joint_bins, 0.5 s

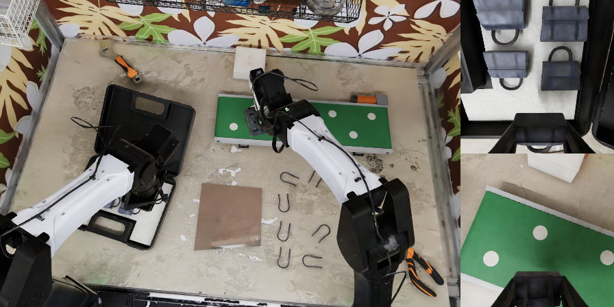R joints 28 124 102 -38 6 5, 478 -58 95, 47 15 -87, 36 -93 3, 44. L joints -26 96 62 -57 -6 -103, 261 201 65, 1 10 -99, 97 -23 -1, 45. Camera 62 -3 875, 37 2 -93, 8 -100 1

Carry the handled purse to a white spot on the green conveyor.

123 135 139 124 121 118 92 128 128 128 128 128 128 99
